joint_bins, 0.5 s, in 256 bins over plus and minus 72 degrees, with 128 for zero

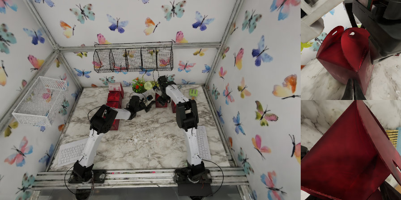R joints 18 133 118 -57 9 -31, 508 -176 84, 34 -5 -94, 67 -69 28, 81. L joints -32 142 87 39 25 20, 498 -87 67, 52 -82 -24, -85 -47 -25, 5. Camera -147 -82 893, 63 2 -78, 0 -100 -3

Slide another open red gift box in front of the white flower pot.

124 129 129 129 120 103 226 126 127 126 130 127 128 11
